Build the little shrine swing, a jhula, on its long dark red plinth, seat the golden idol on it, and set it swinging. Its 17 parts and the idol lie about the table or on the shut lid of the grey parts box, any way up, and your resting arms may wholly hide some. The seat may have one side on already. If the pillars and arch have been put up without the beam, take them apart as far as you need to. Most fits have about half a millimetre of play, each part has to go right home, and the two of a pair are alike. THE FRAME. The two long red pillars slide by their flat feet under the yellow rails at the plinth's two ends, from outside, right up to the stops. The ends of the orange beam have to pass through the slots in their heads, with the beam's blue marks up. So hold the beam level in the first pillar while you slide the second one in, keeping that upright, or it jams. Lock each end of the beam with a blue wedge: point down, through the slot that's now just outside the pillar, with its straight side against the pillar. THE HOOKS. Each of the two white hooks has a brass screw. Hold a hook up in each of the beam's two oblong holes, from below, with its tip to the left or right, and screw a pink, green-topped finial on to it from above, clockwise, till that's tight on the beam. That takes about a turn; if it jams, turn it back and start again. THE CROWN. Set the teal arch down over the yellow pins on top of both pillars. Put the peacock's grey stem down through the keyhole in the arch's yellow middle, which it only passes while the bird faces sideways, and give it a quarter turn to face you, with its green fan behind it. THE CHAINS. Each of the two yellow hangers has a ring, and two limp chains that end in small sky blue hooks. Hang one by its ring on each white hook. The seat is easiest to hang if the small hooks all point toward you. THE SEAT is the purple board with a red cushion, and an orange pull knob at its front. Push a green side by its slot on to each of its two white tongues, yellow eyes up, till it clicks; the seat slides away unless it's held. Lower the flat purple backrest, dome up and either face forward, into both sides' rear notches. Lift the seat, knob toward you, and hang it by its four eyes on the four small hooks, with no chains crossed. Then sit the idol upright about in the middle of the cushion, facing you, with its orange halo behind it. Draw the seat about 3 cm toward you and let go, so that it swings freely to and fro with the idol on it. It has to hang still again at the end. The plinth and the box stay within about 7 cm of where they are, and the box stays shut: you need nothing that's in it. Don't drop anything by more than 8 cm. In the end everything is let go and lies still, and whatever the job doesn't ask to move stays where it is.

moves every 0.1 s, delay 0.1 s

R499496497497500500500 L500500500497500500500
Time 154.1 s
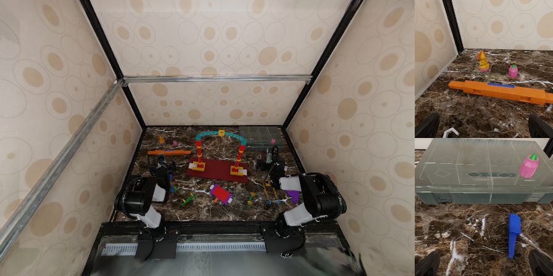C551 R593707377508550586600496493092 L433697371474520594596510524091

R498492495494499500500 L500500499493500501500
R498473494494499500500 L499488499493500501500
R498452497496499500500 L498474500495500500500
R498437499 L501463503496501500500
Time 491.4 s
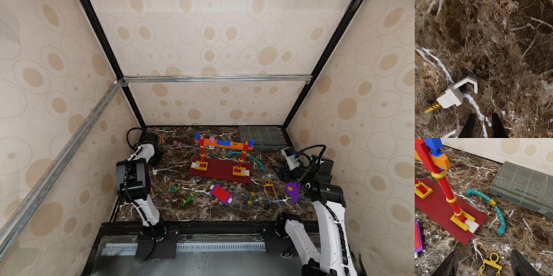C551 R584660340466557575591498542053 L420709373484597521537486592014

R497507497 L497501491495499501500
R498505497 L497501493497499501500
R498502498 L498501496
R498500498 L498500499
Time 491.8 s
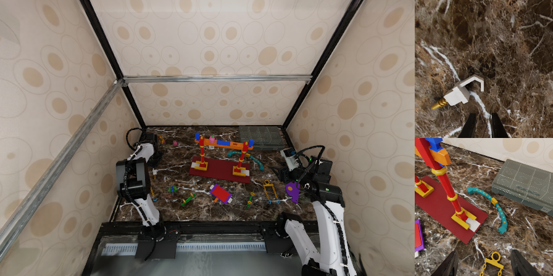C551 R583661339465557575590499543053 L420709371484597517537490592014

hold
hold
hold
hold
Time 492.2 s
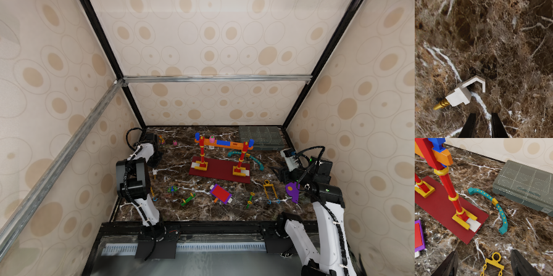C551 R583661339465557575590499543053 L419709371483597517537490592014

hold
L500507501
L500514502501501499500
L500515501
L499519501
L498518504501502498500
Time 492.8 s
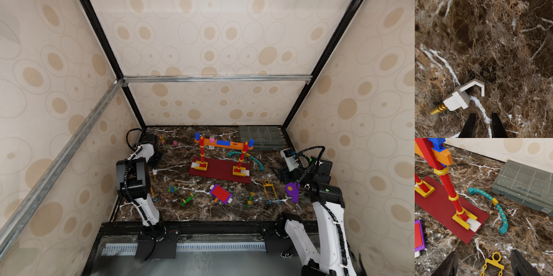C551 R583661339465557575590500543053 L418712371483597518537490592014

L498516506502502498500
L499515505501502498500
L501514504501502498500
L502513504501502498500
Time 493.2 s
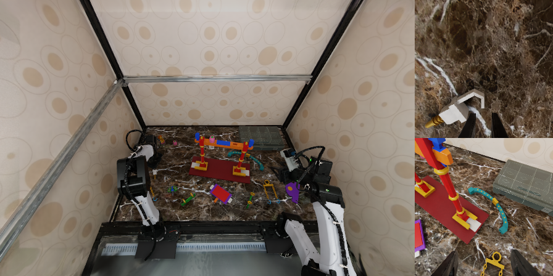C551 R583661339465557574590500543053 L417715373482597519537489592014

L503512501500501497500
L503513497498501497500
L504511496498501497500
L504510495498501497500
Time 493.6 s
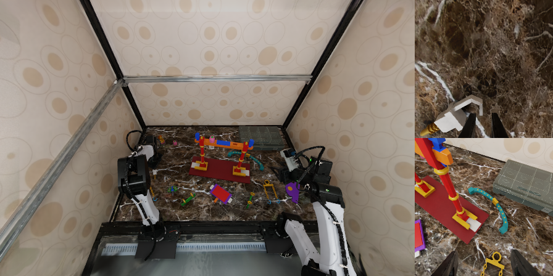C551 R583661339465557574590500543053 L416717373482597518537489592014

L505508496498501497500
L505508496498501497500
L505507496499501497500
L505507496499501497500
L504506497
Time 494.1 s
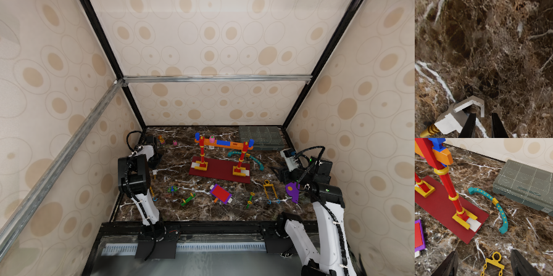C551 R583661339465557574590500543053 L417718372483597517537490592014

L503503499
L502501501
hold
hold
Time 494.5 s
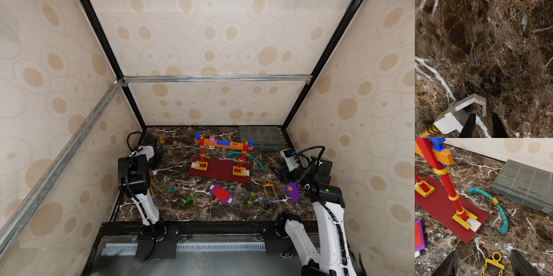C551 R583661339465557574590500543053 L417718372485597517538489592014

L499502501
L499504503
L498507503
L498507504
